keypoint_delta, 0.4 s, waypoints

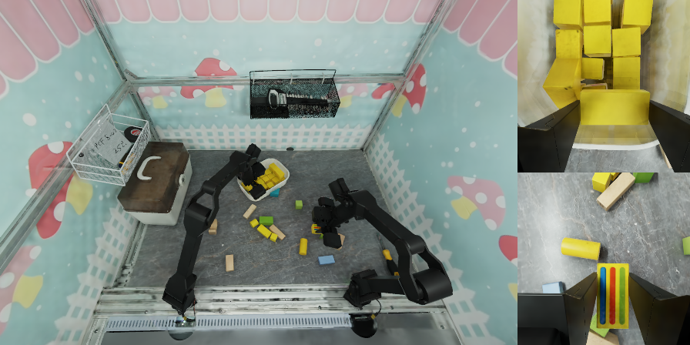R 235 784 350, -39 92 3, 6 0 100, 24. L -31 819 568, 13 97 19, 58 7 -81, 57. Camera 887, 1 78 62, 100 -1 0

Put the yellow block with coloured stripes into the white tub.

R442488595485494552507494526 L500485496507502493493500509
